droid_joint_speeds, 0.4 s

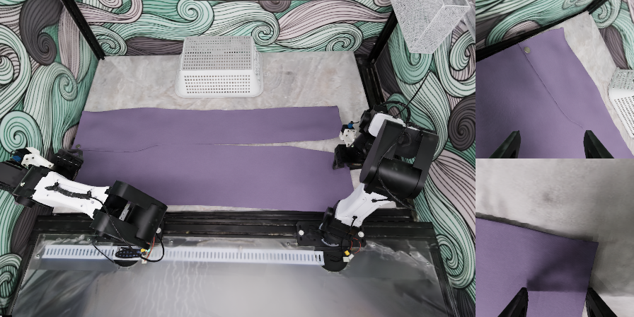R joints -21 94 49 -50 -6 -23, 225 -373 17, -2 13 -99, 3 -99 -13, 53. L joints 73 48 35 -48 44 0, 166 452 151, 77 13 -62, 59 -54 61, 60. Camera -183 -49 862, 46 3 -89, 2 -100 -2

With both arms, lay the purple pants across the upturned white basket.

[0.16, -0.02, -0.03, 0.04, -0.01, 0.17, 0.44, 0.00, 0.00, 0.00, 0.00, 0.00, 0.00, 0.35]
